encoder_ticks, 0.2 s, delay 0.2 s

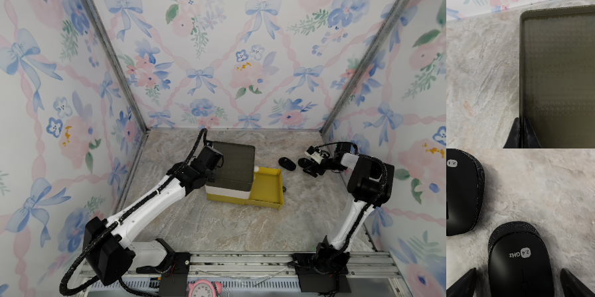R joints -23 124 83 -27 -34 -67, 467 -401 20, 49 40 -78, 74 -66 12, 87. L joints -38 74 67 -45 -24 -19, 307 149 223, 68 -3 -73, -15 -98 -9, 5. Camera -112 85 859, 64 -1 -77, 0 -100 1
1788,3463,2987,1740,1662,1282,87,1610,2887,2806,1536,1775,1826,5

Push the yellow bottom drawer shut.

1789,3383,2995,1648,1643,1278,82,1610,2887,2806,1536,1775,1826,0
